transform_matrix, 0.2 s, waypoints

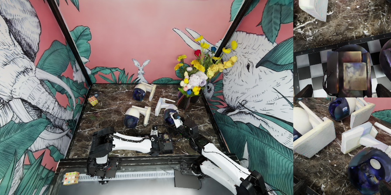R 258 -127 167, 71 52 -47, 62 -79 6, 93. L 134 -5 109, 53 0 -85, -3 -100 -2, 84. Camera -130 53 920, 62 0 -79, 6 -100 4
right matrix: 0.335 0.616 0.713 0.258 0.330 -0.786 0.523 -0.127 0.882 0.060 -0.467 0.167; gripper: 0.093
left matrix: 0.847 -0.031 0.531 0.134 -0.039 -0.999 0.004 -0.005 0.530 -0.024 -0.847 0.109; gripper: 0.084

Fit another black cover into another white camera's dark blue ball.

right gripper: 0.094
left matrix: 0.860 -0.056 0.508 0.144 -0.050 -0.998 -0.026 -0.011 0.508 -0.003 -0.861 0.081; gripper: 0.085
